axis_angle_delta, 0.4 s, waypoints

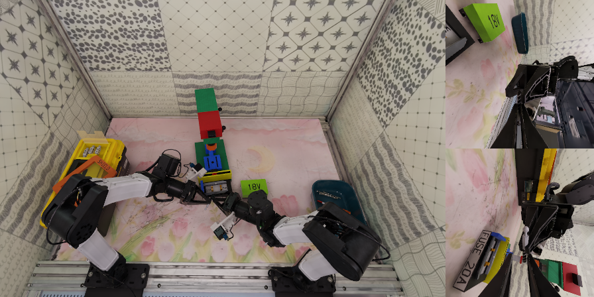R 227 -15 126, 46 86 -24, 4 25 97, 24. L 217 15 131, -25 -93 -29, -21 -24 95, 6. Camera -120 -50 883, 60 2 -80, 2 -100 0

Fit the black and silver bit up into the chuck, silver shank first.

right position: 0.4 0.5 0.8; rotation: 0.83 -0.56 -0.02 1.6; gripper: 0.0
left gripper: 0.0
